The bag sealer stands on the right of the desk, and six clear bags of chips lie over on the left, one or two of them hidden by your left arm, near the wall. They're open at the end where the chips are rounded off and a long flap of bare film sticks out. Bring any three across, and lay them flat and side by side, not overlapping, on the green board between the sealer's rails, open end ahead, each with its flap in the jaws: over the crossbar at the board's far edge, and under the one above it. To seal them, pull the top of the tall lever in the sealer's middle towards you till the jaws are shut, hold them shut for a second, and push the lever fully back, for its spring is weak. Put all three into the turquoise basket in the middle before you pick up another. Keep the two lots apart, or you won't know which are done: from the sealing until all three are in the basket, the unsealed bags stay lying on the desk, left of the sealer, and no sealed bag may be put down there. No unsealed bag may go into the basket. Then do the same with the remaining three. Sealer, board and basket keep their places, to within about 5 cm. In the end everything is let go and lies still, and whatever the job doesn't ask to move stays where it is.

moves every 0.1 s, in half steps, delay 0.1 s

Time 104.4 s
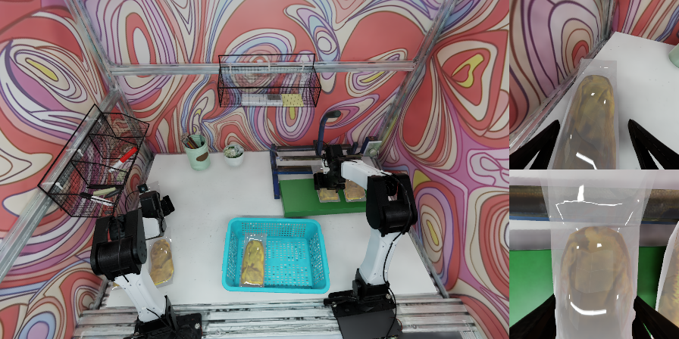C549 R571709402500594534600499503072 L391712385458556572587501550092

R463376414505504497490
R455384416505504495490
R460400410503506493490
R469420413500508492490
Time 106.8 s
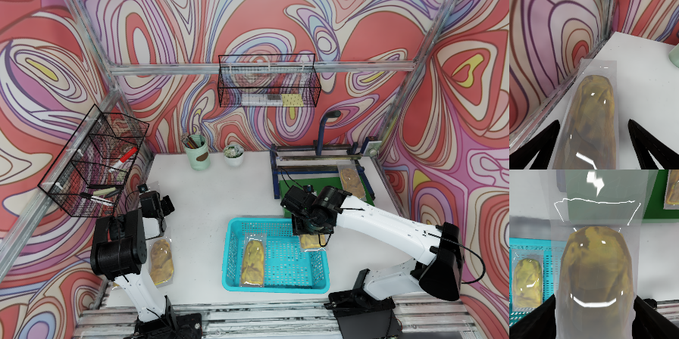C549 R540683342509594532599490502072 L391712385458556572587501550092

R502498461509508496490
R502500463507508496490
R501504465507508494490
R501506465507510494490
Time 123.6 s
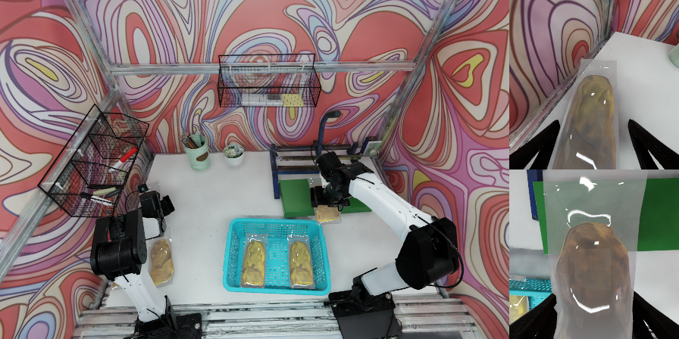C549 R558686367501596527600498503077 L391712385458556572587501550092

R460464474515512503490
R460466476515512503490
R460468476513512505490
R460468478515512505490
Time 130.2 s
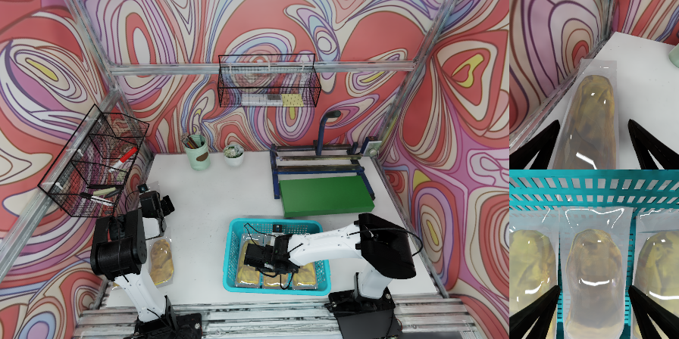C549 R513713328500593537600501497091 L391712385458556572587501550092

R523406493498500492500
R534414495497500488500
R539418500497498486500
R539432502497498486500
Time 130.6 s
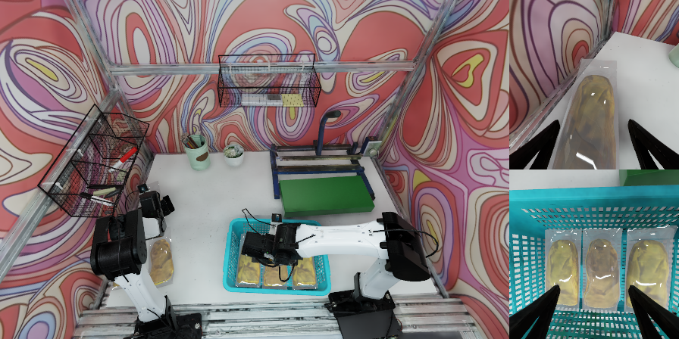C549 R511697328496593537600505497092 L391712385458556572587501550092

R543446517499496488500
R548458533501492487500
R554470550505490487500
R547474557508486490500
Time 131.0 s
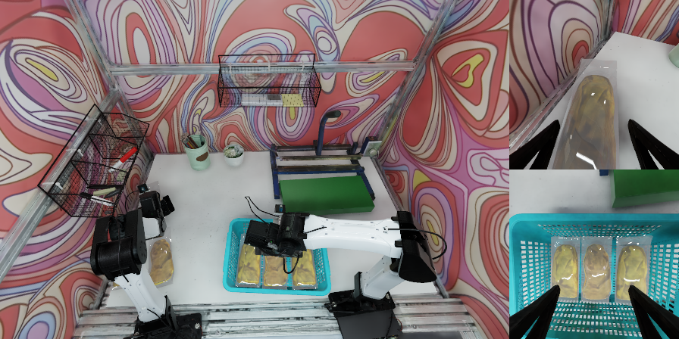C549 R514688332498593538600503497092 L391712385458556572587501550092

R541480559509484492500
R537486559509482494500
R537492558509480494500
R537496556509480494500
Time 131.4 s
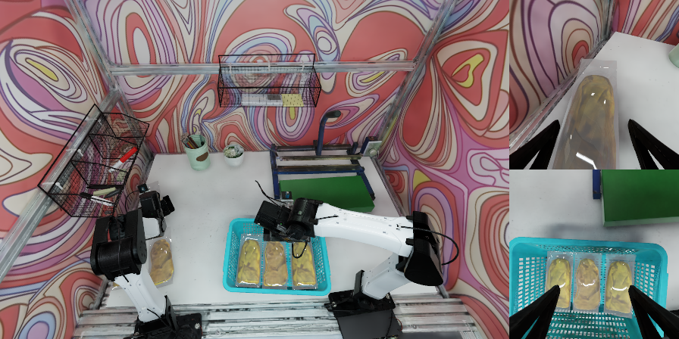C549 R520684342498591542600502501092 L391712385458556572587501550092

R534498554509480494500
R530498555509480494500
R530500553509478496500
R527500551508478498500
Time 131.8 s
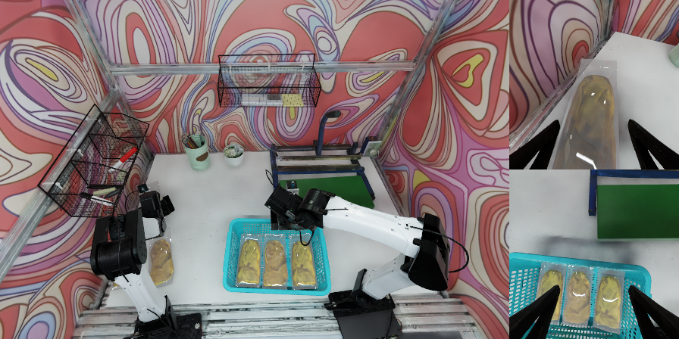C549 R526682351497589546600500506092 L391712385458556572587501550092

R527500547508478500500
R520498547506478501500
R518498545507476503500
R518500545507476503500
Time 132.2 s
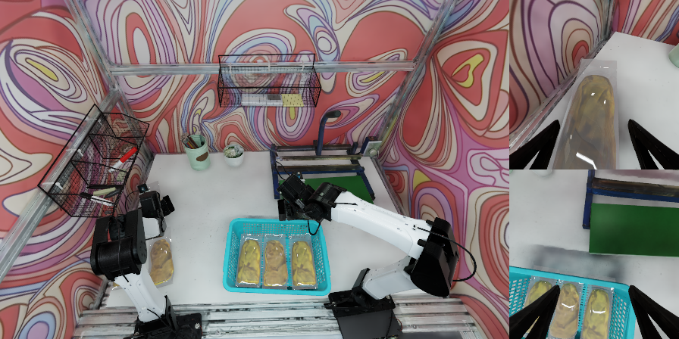C549 R532681360496586551599498511092 L391712385458556572587501550092

R519500543507476505500
R517498541509476504500
R515498542510474506500
R513498542510474506500
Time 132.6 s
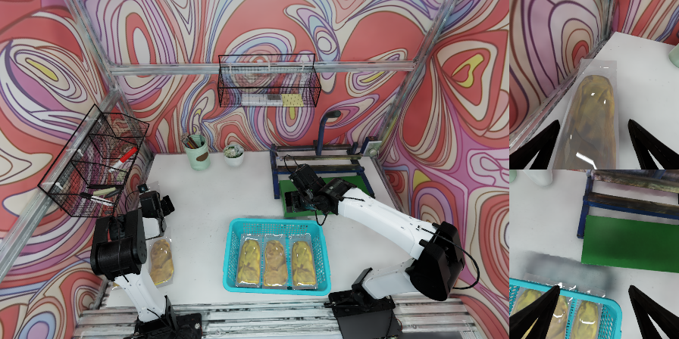C549 R537680368494584554599497517092 L391712385458556572587501550092

R513498542512474508500 L491510506
R510496539512476508500 L484518510500498500500
R502496526510478508500 L484520512
R496496519508480509500 L483524516
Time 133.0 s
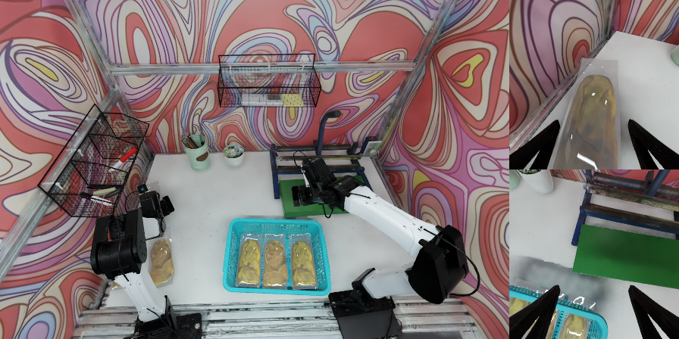C549 R543679375490581557597496522092 L390713385458556571586501551092

R493498514506482507500 L486520519
R494500511506484507500 L486516521
R496500509506486507500 L486514521
R496502509504486507500 L488514519
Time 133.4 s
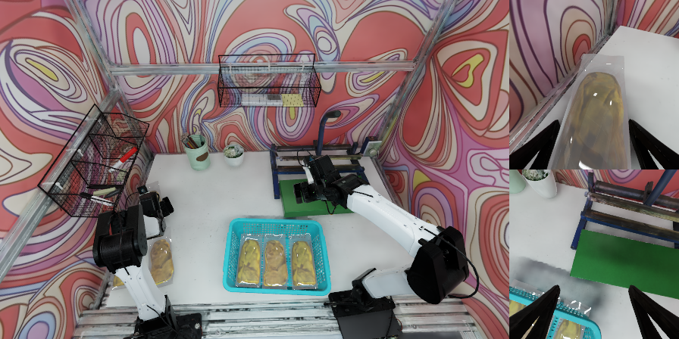C549 R544678378487580559596496527092 L389717386458557570586501551092

R495502507504488507500 L488514519
R496502509504488507500 L489516517
R493502506504488507500 L491514516
R493504504504490507500 L493508514
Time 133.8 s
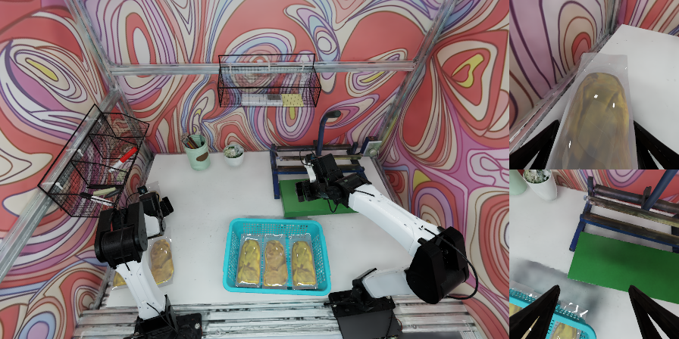C549 R545678380486579560596496528092 L388719388457557570586501552092

R490504500501490506500 L494504511
R489506498501492506500 L494502510
R489504498501492506500 L495502507
R491504498501492506500 L495504507
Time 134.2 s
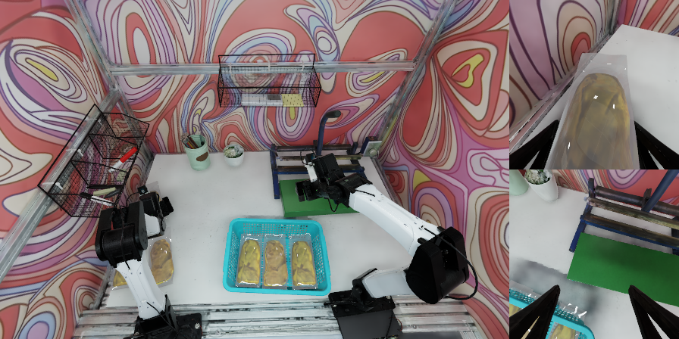C549 R545678380485579560595496529092 L387719388457557571586500551092

R491502498501494506500 L495504507
R494500499 L495504507
R496496499 L497502505
L498500502
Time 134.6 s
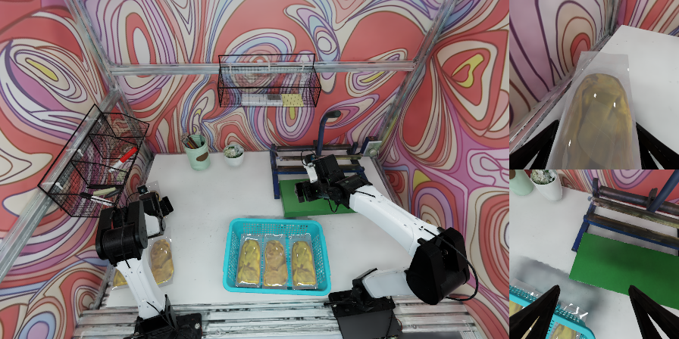C549 R544679380481578560595498532092 L387720389458556571586500551092

hold
hold
hold
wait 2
L500500500500498500460
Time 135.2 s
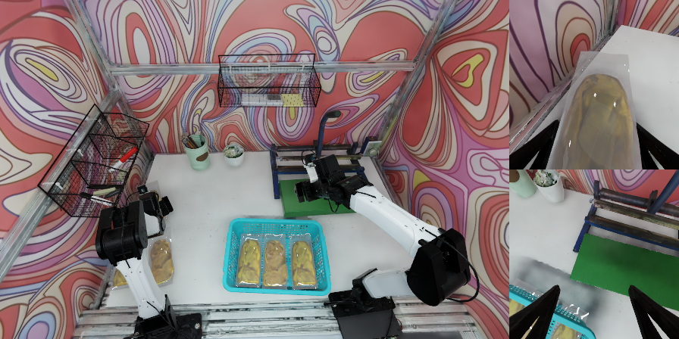C549 R544678380480578560595499532092 L387720389458556571586501551092

L500500500500498500460
L502502498500498500460
L500502498500498500460
L500502498500498500460
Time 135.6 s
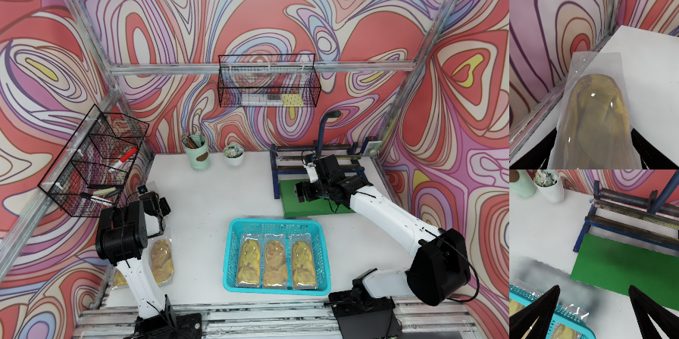C549 R544678380480578560595499532092 L387720389458556571586501551072

L502500498500498500460
L502500498
hold
L500500498
L500502498
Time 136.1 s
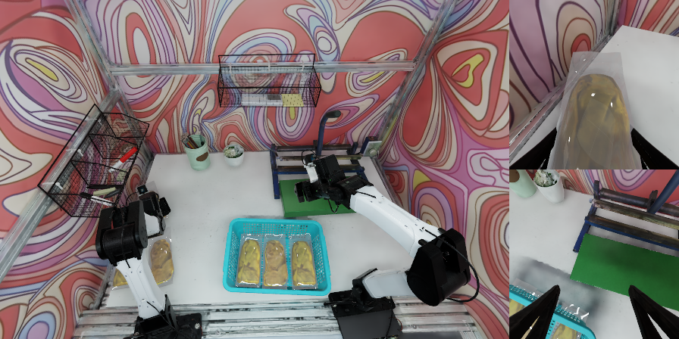C549 R544678380480578560595499532092 L386720389457556571586501551072

L502502500
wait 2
L507484503
L511468506
L528456514500496498490
L546446525500494498490
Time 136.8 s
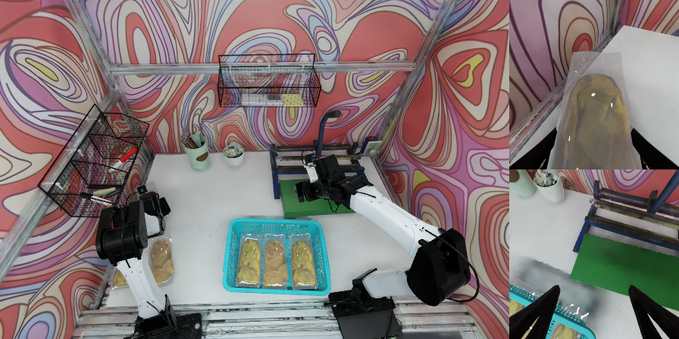C549 R544678380480578560595499532092 L387720389456557570585501553072

L561442536502492500490
L564440539504488499490
L562452534504484499490
L561458528502480500490
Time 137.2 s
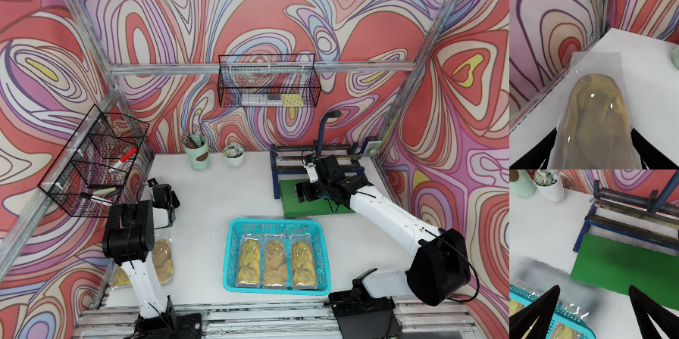C549 R544678380481578560595499532092 L397716395456557569584501554072

L563468525502480500490
L564478523500480500490
L567492516498480500490
L570504510494478499490
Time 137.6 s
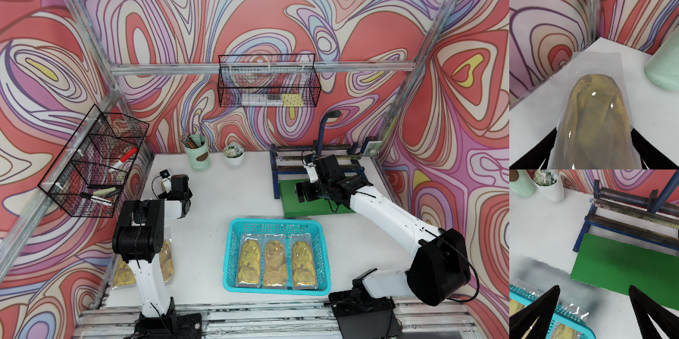C549 R544678380481578560595499532092 L410710401452555568581499558072

L573508505492478500490
L573504505494478501490
L544502497494482501490
L545502490495482503490
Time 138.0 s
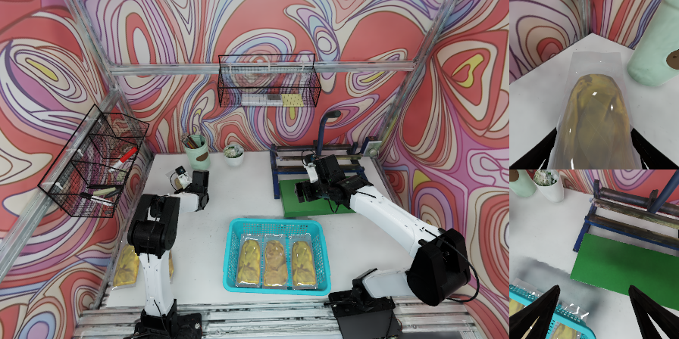C549 R544678380481578560595499532092 L424711405449556565577498563072

L551502489493482504490
L541498493495484503490
L558498492495486503490
L563498487493486504490
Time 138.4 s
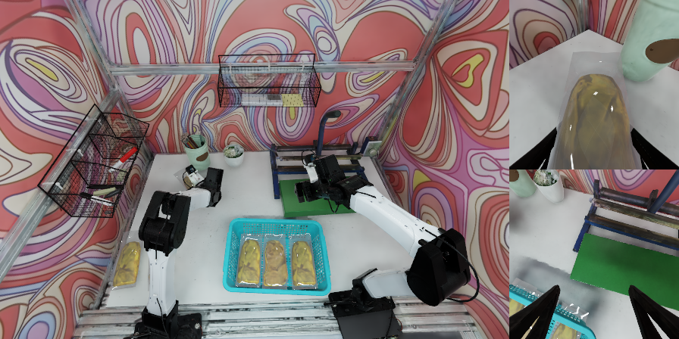C549 R544678380481578560595499532092 L433711406446557562574497567072

L548498488493486506490
L558500485491488506490
L559502481491486508490
L553500482491486508490
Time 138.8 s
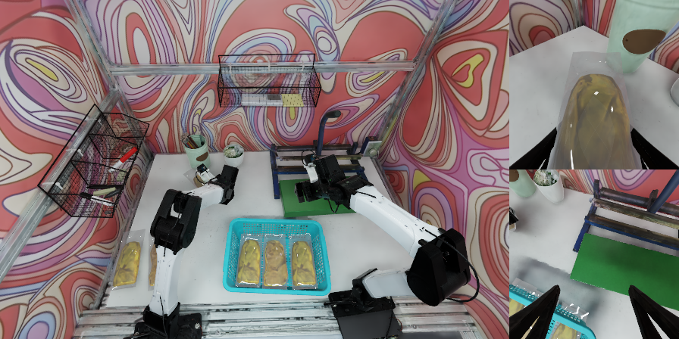C549 R544678380481578560595499532092 L445711407444557560571496570072

L560502477491488508490
L561500470490488510490
L553500472492488510490
L556498467492490512490
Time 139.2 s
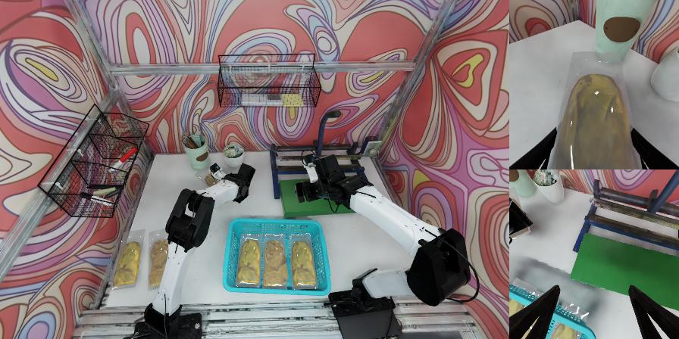C549 R544678380481578560595499532092 L458711408443558559569495572072

L558500463490490512490
L552498464491492514490
L543504464491492514490
L526510462491494516490
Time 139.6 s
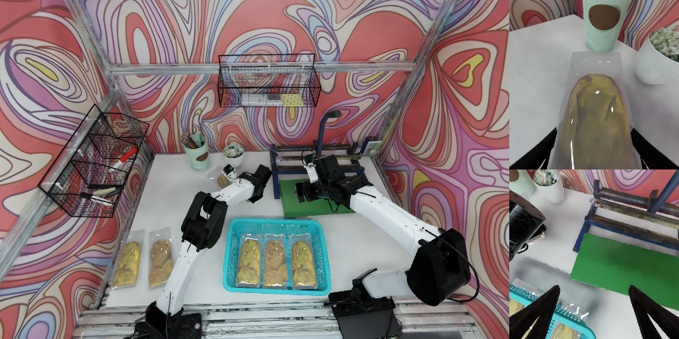C549 R544678380481578560595499532092 L471712406443558558568493573072

L515512466491494516490
L500508471491494516490
L493508479493496514490
L488508482493496514490
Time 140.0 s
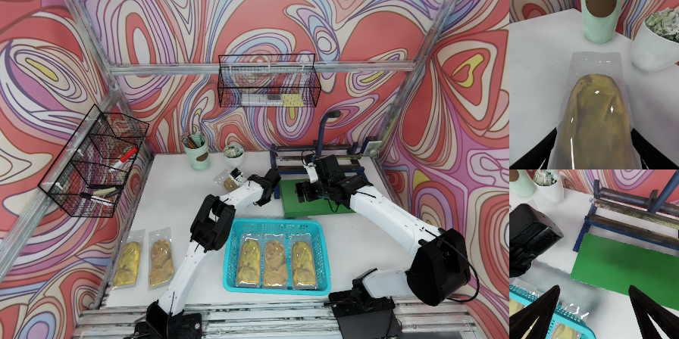C549 R544678380481578560595499532092 L477715404441558556566494575072

L486510485495498513490
L488514484493498514490
L488514484495500513490
L488516484493500516490
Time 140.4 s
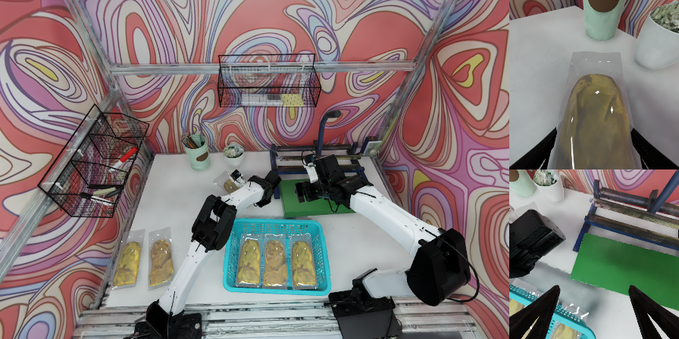C549 R544678380481578560595499532092 L476717404441558556566495575072

L488516484493500514490
L491512486495500513490
L491506486495500513490
L491502486495500513490
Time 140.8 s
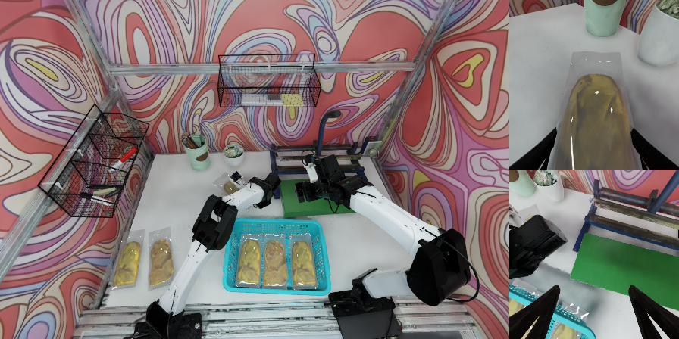C549 R544678380481578560595499532092 L476719403440558555565495575072

L490500484495500513490
L488500484495500513490
L489500486495500513490
L489500486495500513490
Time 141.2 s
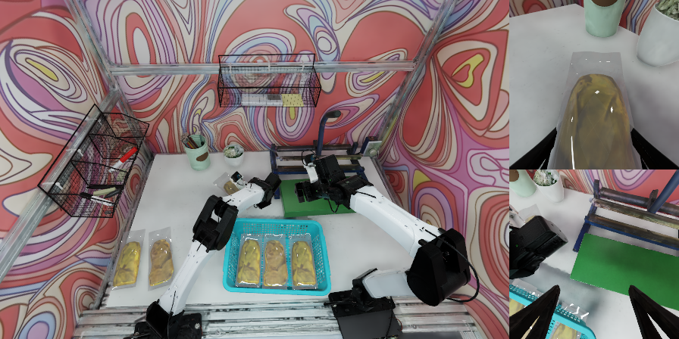C549 R544678380481578560595499532092 L476719403440558556565495575072

L491502488494500510490
L492502490495500507490
L494502493
L497502497
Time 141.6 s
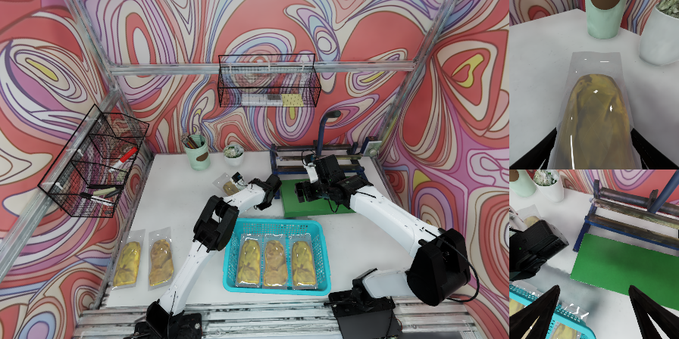C549 R544678380481578560595499532092 L476719402438556555566499575072

hold
hold
hold
L500498502500500498521
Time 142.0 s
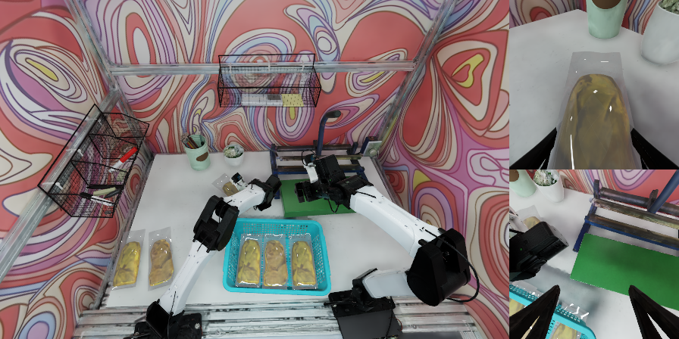C549 R544678380481578560595499532092 L475719402437555554566501575072

L500498502500500498521
L502498502500500498519
hold
hold
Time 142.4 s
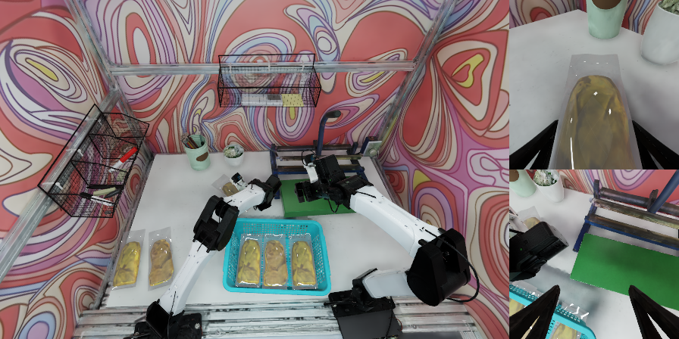C549 R544678380481578560595499532092 L475719402437555554566501576092

hold
L509478494
L515456486
R478508511498494500500 L502434479496504493500
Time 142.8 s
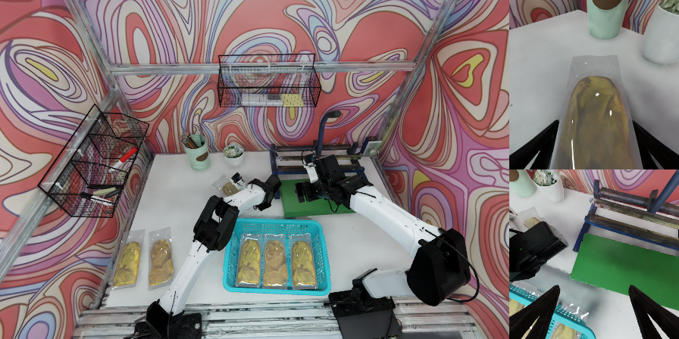C549 R544678380481578560595499532092 L475719401437555554565501576092

R454516522498488498500 L484418473494506489500
R452514525498488498500 L477420478493506487500
R436504534502484502500 L464420485494508483500
R423492541507482505500 L445438489491510479500
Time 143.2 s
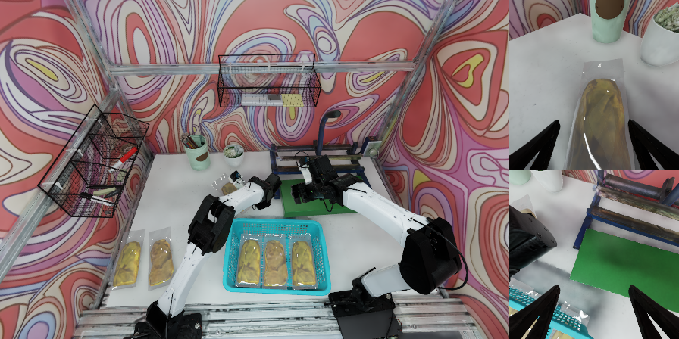C549 R540685381481582554594498535092 L474709397440559554568502574092

R410492548509478504500 L425456485486512481500
R401502546507476503500 L426460489489514478500
R403506543505476503500 L439460491493516477500
R403506541505476503500 L446462485493520477500
